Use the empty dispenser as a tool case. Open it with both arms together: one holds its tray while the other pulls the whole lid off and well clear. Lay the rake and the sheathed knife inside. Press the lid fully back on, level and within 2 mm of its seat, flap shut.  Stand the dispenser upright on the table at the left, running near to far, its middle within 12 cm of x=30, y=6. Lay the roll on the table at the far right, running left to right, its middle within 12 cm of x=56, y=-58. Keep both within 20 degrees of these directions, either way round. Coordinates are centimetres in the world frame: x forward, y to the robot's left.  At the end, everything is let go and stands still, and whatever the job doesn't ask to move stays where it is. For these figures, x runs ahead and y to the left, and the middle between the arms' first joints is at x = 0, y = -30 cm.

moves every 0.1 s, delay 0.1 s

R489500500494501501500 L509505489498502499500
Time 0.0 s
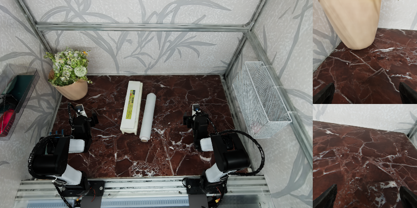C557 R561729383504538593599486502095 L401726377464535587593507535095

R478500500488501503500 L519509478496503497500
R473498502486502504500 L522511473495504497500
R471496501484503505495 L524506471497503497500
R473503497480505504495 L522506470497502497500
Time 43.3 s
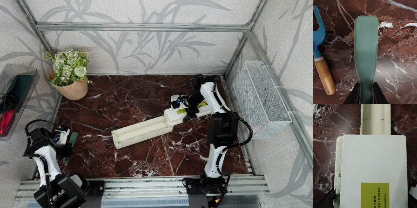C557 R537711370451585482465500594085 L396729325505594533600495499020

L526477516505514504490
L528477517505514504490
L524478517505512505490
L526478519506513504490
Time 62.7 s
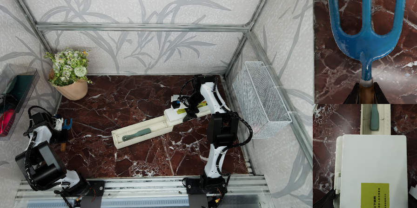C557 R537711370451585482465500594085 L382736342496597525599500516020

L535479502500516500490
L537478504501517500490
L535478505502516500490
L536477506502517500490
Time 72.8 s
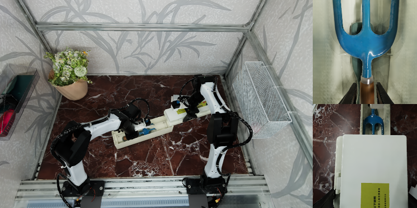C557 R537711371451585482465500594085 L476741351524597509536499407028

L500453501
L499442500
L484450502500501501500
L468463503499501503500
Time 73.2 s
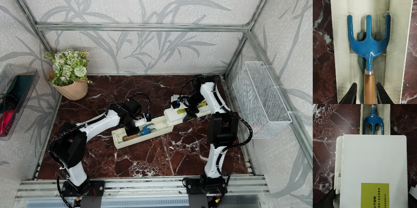C557 R537711371451585482465500594085 L478730353525596510536501407028

L459476504497500504500
L454483507496500504507
L456483509498501502507
L457482511499502501500
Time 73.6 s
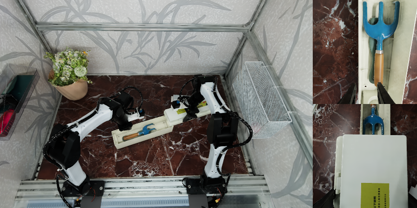C557 R537711371451585482465500594085 L466724357521598508537500407033

L457484511499503501521
L458484511499503501521
L459486511499504501511
L459489510498503501520
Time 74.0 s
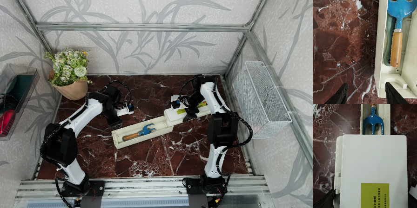C557 R537711371451585482465500594085 L452721362518598509538501407055

L459492510497503501520
L462496509497503501511
L473499504496503500500
L478500502496503500520
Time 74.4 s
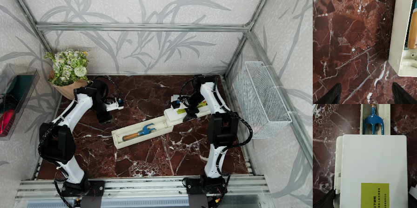C557 R537711371451585482465500594085 L439719367516598510538503407075

L481498502496503500520
L481498503497502500511
L483498502497501500500
L486499499497501500500
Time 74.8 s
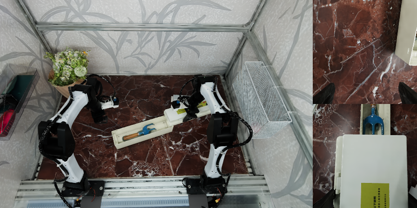C557 R537711371451585482465500594085 L432719370515598509536503407094

L488499499497501499500
L489499499497500499500
L489499500497500499500
L490499500497500500500
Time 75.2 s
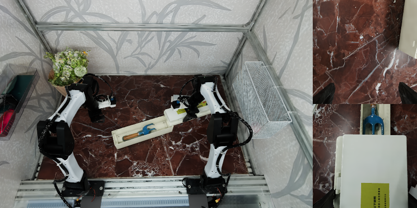C557 R537711371451585482465500594085 L429718371515599508535503406094

L491499499497500500500
L493499498497500499500
L495500497497499499500
L496500496497499499500
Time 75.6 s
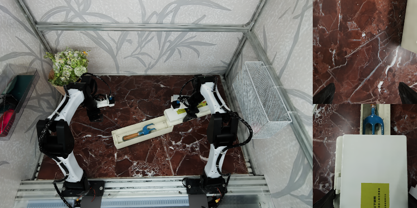C557 R537711371451585482465500594085 L427718372515599508534503406094

L497500496497499499500
L498500496497499499500
L498500496497499499500
L498500497497499499500
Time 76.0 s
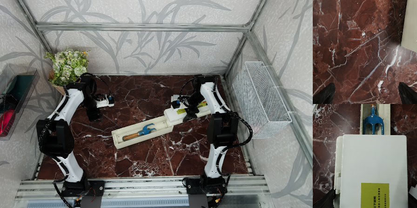C557 R537711371451585482465500594085 L426718371514599507534502406094

L499499498
hold
L501499498
L502500499
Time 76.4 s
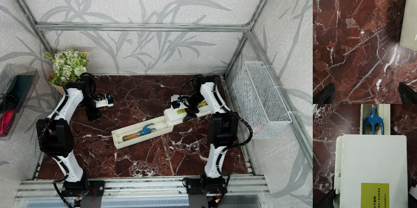C557 R537711371451585482465500594085 L426718371515599505535500406094

hold
hold
hold
R485501499501502500490
R470503498501503499490
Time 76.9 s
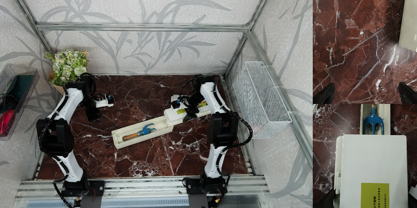C557 R537711371451585482465500594085 L426718371515599505535499406094

R459504497501504499490
R452501495503503499490
R453498495504504499490
R456497495504505499490
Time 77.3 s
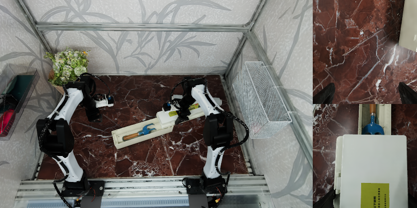C557 R525714368453586480465502594085 L426718371515599505535499406094

R456498495503505499490
R456499495503505498490
R457500495503505498490
R457501495503504498490
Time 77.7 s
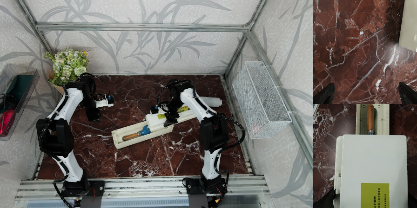C557 R511715364453586481465502594085 L426718371515599505535499406094

R457502496504504498490
R457503497504504498490
R456505498504504498490
R455507500503504499490
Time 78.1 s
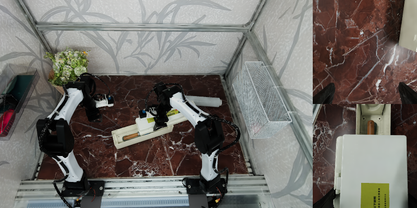C557 R497715358455588482465502594085 L426718371515599505535499406094

R462507503503504499490
R466508504503503500490
R471507504503503500490
R472507504504503501490
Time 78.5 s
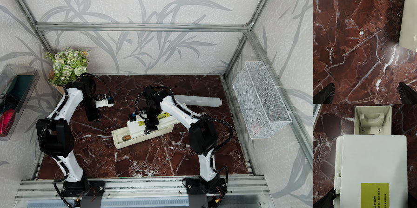C557 R487717355456588482466503594085 L426718371515599505535499406094

R478505505504502501490
R480505505503502501490
R483505506503502500490
R482505506503501500490
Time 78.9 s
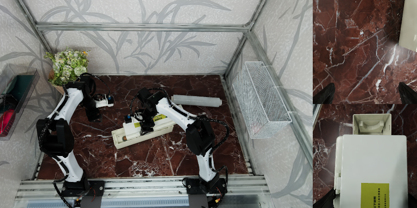C557 R482718354456588482466502594085 L426718371515599505535499406094

R482505504503500501490
R483504504504500501490
R484504504503501501490
R484504504503501501490
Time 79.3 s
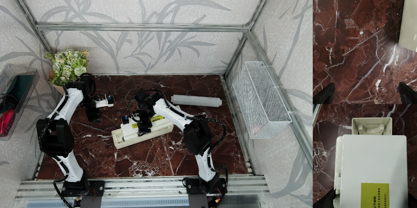C557 R479720353457588482466503594085 L426718370515599505535499406094

R485504505503501501490
R487503506503501501490
R490502507504501501490
R491501508504501501490
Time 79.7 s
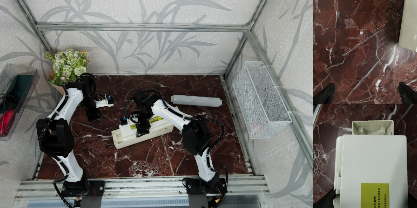C557 R477720352457588481466503594085 L426718370515599505535499406094

R491501507504500501490
R491501506503500501490
R493501505503500501490
R495501504
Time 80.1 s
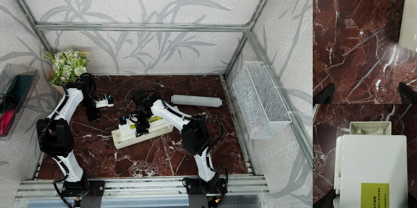C557 R476721352457589483466502594085 L426718370515599505535499406094

R498500503
hold
hold
hold
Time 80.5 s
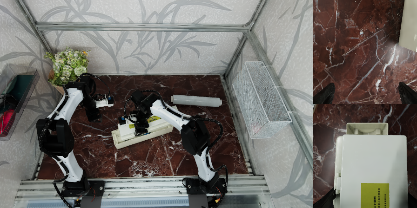C557 R475721353456589484466500594085 L426718370515599505535499406094

hold
R493501496
R485502493
R479503490
R478503490
R484502494
R488501497
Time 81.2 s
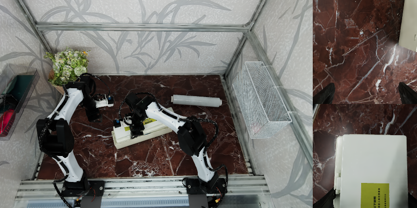C557 R469722350457589484465500594085 L426718370515599505535499406094

R491502499
R491502498
R491503497
R493502498
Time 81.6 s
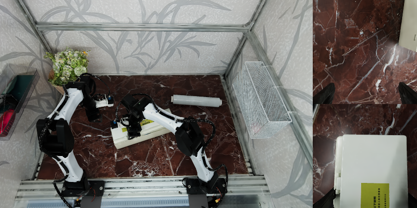C557 R466722349457589484466500594085 L426718370515599505535499406094

R496504499
R498506501
R499507501
R500508500
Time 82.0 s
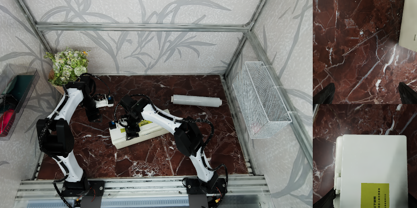C557 R464723349456589485466499594085 L426718370515599505535499406094

R501508498
R502507498
R503508497
R503508497
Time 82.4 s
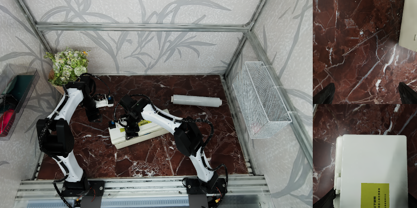C557 R463723349455588485466498594085 L426718370515599505535499406094

R503507497
R503506497
R502505498
R501503498
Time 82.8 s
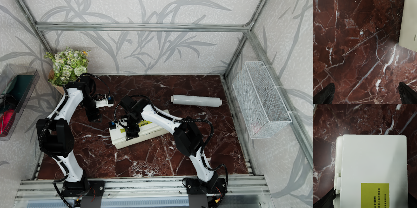C557 R464724349456589485466499594085 L426718370515599505535499406094

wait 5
R501500501
R502501502
R501503502
R501505502
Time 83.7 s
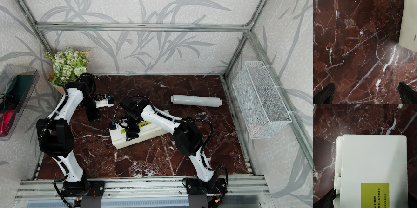C557 R464725348457589484466500594085 L426718370515599505535499406094

R501506502
R501508502
R500508502
R500508503
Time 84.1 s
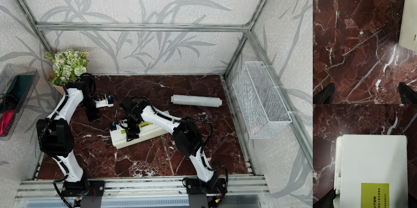C557 R464727348457589484466500594085 L426718370515599505535499406094

R501506502
R501504502
R501502501
R501501501
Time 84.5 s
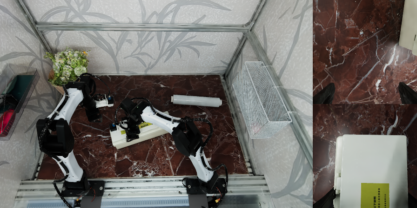C557 R464728348457589485466500594085 L426718370515599505535499406094

R501501501
R501501501
R501501501
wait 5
R504499501
R507499502
R508500502
R507498502500499502490
R505497502500499504490
R505497501500499504490
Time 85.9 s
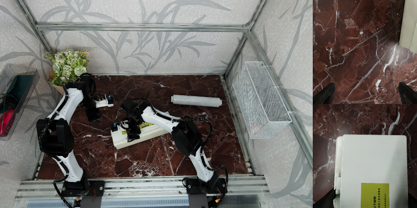C557 R465730349456588483466501594085 L426718370515599505535499406094

R505497501500500504490
R505498501500500504490
R504500501499500504490
R504503501499500504490
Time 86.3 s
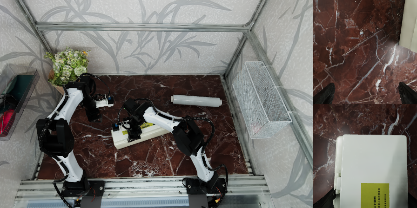C557 R465731349453586483466500594085 L426718370515599505535499406094

R503504501500500503490
R504507500499500503490
R504508500
R504508500
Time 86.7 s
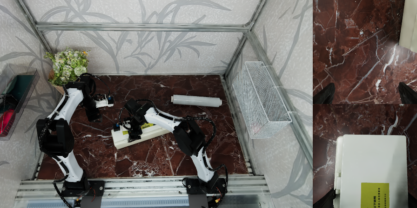C557 R465731349450585483465499594085 L426718370515599505535499406094

R504508500
R504508500
R504508500
R504507500
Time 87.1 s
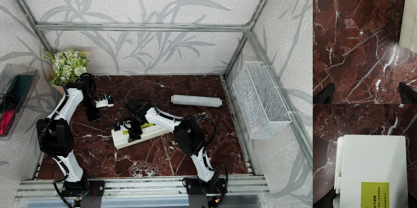C557 R465731349449584482465499594085 L426718370515599505535499406094

R504508500
R504507500
R504508500
R504508500
R504508500
R504508500
R504507500
R504508500
R502504500
R500500500500500500490
R500500500500500500514
R500500500500500500510
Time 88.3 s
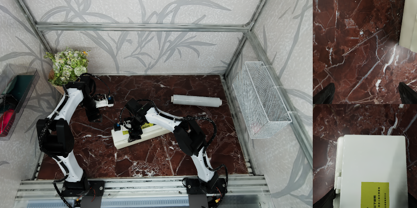C557 R465731349448584482465499594085 L426718370515599505535499406094

R500500500500500500510
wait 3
R499487501
R499475501
R501463501
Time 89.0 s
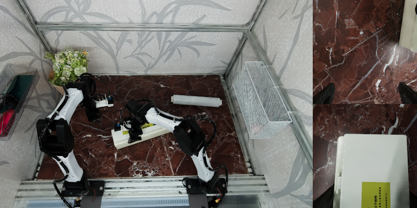C557 R466731349449584481465500594094 L426718370515599505535499406094

R504455501
R520463498 L514499496
R535469495 L528499491
R545472493 L540498488
